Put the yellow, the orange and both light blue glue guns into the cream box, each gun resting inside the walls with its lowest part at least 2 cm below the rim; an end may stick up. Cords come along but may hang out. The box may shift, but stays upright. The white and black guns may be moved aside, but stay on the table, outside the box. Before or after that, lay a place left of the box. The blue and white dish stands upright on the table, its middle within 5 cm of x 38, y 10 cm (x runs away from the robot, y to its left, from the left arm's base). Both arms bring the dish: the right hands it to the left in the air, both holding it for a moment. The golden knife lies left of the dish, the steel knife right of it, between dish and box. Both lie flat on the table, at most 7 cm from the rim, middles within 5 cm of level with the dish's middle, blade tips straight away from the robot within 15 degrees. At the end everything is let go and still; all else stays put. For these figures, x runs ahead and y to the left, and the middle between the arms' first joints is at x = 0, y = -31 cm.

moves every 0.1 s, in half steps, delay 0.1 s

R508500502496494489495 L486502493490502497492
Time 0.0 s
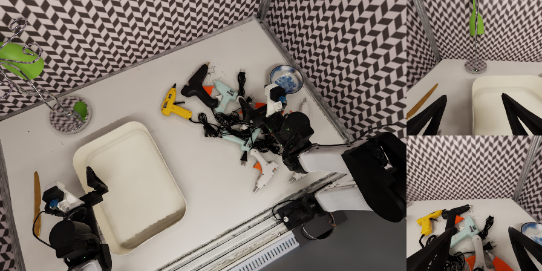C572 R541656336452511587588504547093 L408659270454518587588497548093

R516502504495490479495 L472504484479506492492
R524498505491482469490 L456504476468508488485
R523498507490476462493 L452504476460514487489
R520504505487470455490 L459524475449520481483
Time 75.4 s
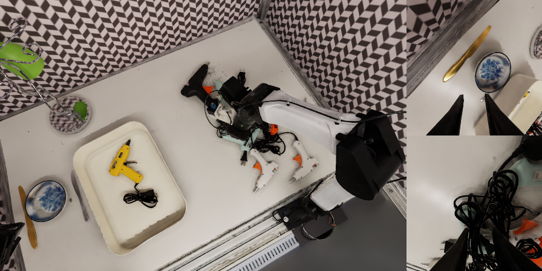C572 R529681311491600504544500590040 L377663233495593536530467589035

R500504500
hold
R500500500501502498460
R500500500501502498460
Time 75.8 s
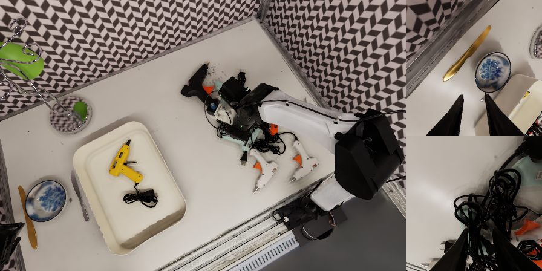C572 R529681311491600503544501590031 L377663233495593536530467589035

R501500503503500499479
R503500504503500499480
R501500503503500499480
R497480501
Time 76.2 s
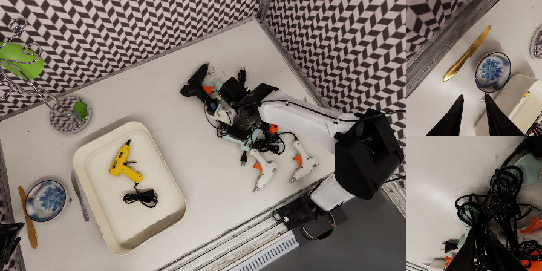C572 R529681311491600502544502590020 L377663233495593536530467589035

R494462499501502498490
R484458496501516498490
R473458496503530499490
R462470486502542501490
R455478482502550501490
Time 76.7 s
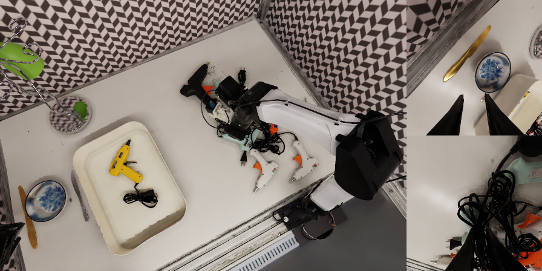C572 R527678310493600504551500586020 L377663233495593536530467589035

R451482482502554501490
R449484486501556503490
R449484490501558503490
R451484496501560503490
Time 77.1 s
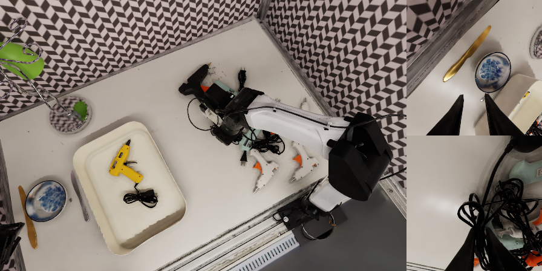C572 R520678307495600505569500573020 L377663233495593536530467589035

R449484499502560501490
R450486502502562501490
R451488504502560501490
R452488507503560499490
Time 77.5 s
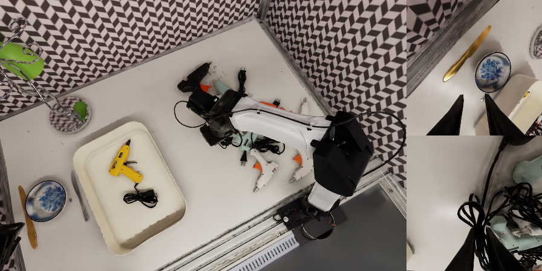C572 R512678306496600506586500552020 L377663233495593536530467589035

R454490506503560499490
R457494505503558499490
R469502504503548499490
R479508505503536499490
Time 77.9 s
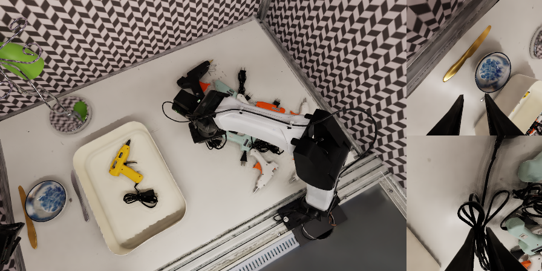C572 R503679306498600508596500527020 L377663233495593536530467589035

R490506506504524497490
R495506506503514499490
R496504504503508499490
R495506502
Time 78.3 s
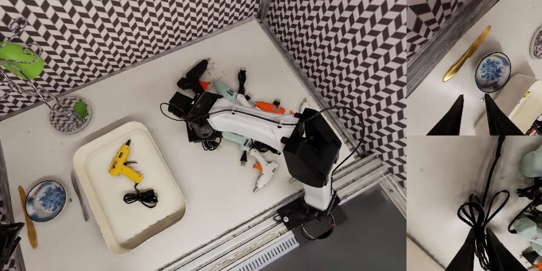C572 R502682307499600508599499516020 L377663233495593536530467589035

R497510501
R500514500
R503516499
R504512497502500496520
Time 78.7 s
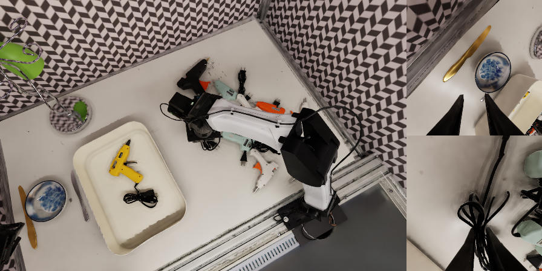C572 R501684307498600509599500515020 L377663233495593536530467589035

R504508497502500496520
R506504496500500496518
R504502496
R504500496
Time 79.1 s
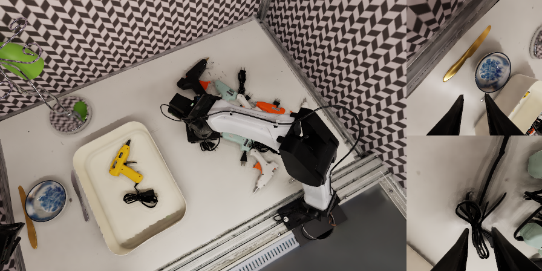C572 R501685308498600509599500514039 L377663233495593536530467589035

R504500496
R504498497
R502498496
R504498497
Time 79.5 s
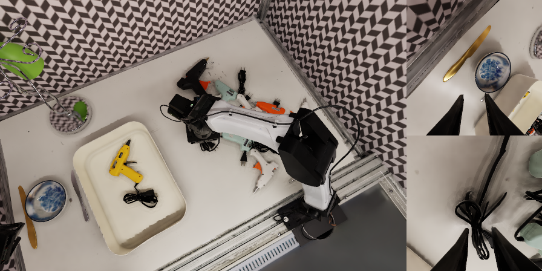C572 R501685307499600509599500515039 L377663233495593536530467589035

hold
hold
hold
hold
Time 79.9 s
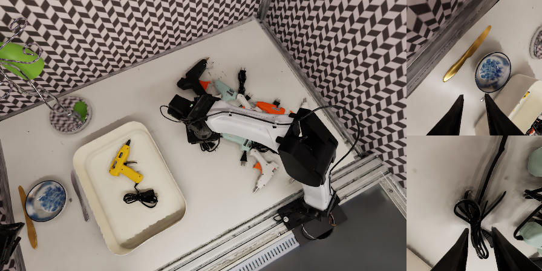C572 R502685307500600509599499515039 L377663233495593536530467589035

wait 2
R501462498
R503426495
R514406494502492501500
R525398495505482503500
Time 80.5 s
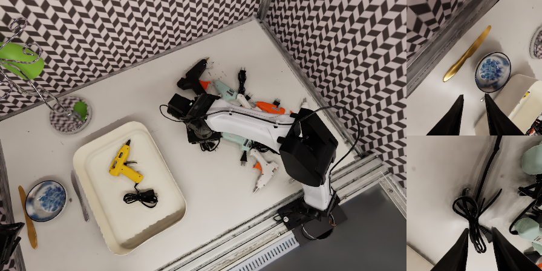C572 R502682307502600508599497515039 L377663233495593536530467589035

R534416495507468499500
R534438499508454497500
R535464502508446493500
R539478502507442490500
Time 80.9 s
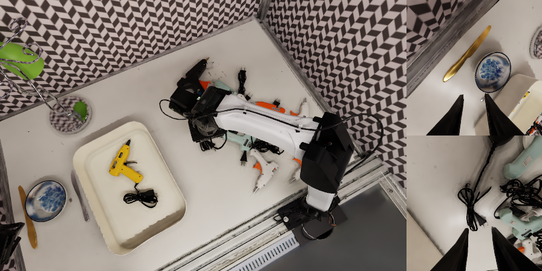C572 R505672306501599511596496528039 L377663233495593536530467589035

R541482503509442491500
R542480505510440494500
R539478511511440496500
R537480516512440499500
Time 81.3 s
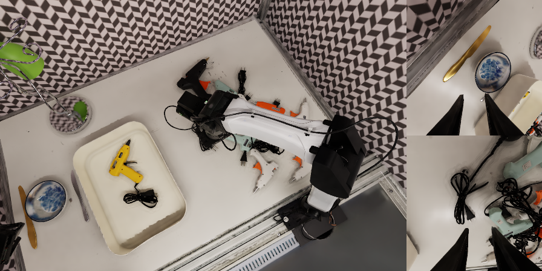C572 R513672304506599512584489553039 L377663233495593536530467589035

R534482517512440499500
R530484515512440499500
R517484515510454503500
R513484515510460503505
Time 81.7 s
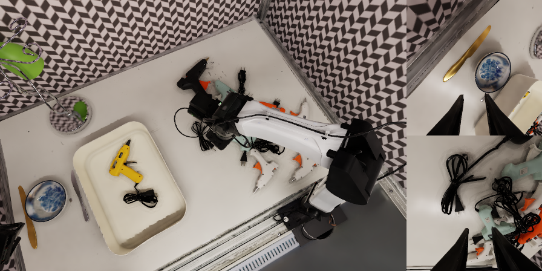C572 R519672305506599515567485573039 L377663233495593536530467589035

R513484515509464504505
R516486513507466504500
R514484512507470504500
R510484512509470504500
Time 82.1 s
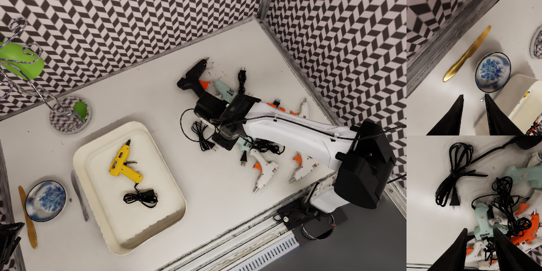C572 R522672305505598517554483583043 L377663233495593536530467589035

R511486510509470504500
R513486511509470504500
R505484512506478505500
R499484511505486507500
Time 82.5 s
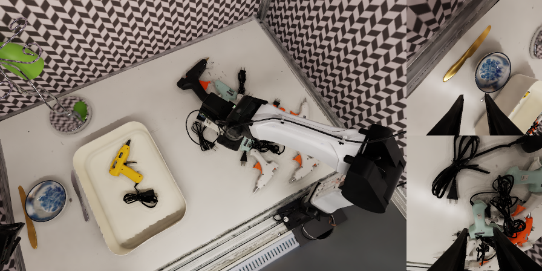C572 R525672305504598519542481589043 L377663233495593536530467589035

R496486509505492507500
R496486509504496509500
R496486507504496509500
R496486507504498509500
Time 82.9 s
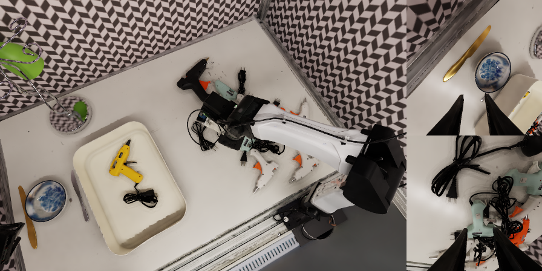C572 R525672306504598520539480590043 L377663233495593536530467589035

R496488504504498506500
R495492502
hold
hold
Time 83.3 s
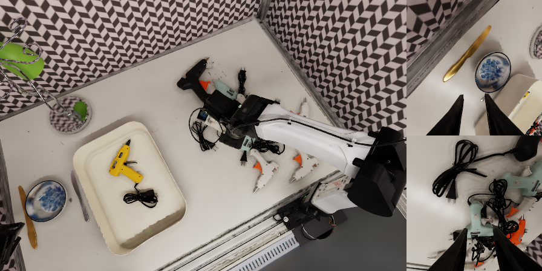C572 R525670307501597522538479590043 L377663233495593536530467589035

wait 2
R506522505499500502500
R513540511
R511538510
R502536514
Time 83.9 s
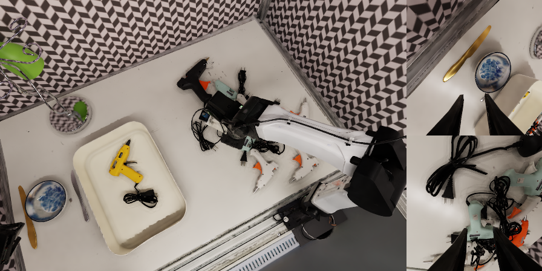C572 R527674307502598522539479590043 L377663233495593536530467589035

R491534513500498504500
R494540513
R498538508
R496538507
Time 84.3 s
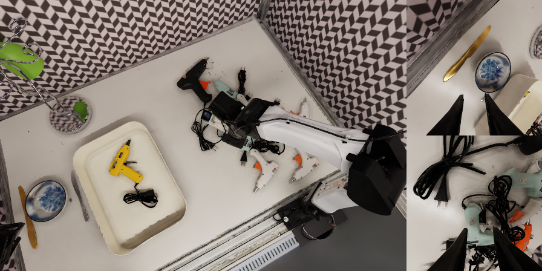C572 R527677309499597523539479590043 L377663233495593536530467589035

R496536504
R498538504
R499538502
R501538503
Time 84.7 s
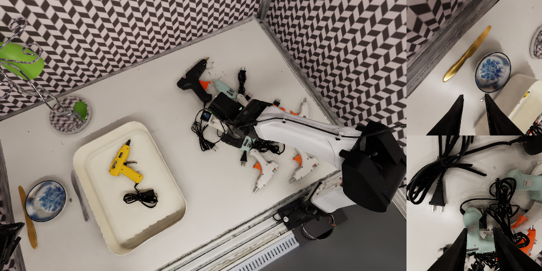C572 R526680310498597523539479590043 L377663233495593536530467589035

R498536504
R499534502
R501534503
R501534503
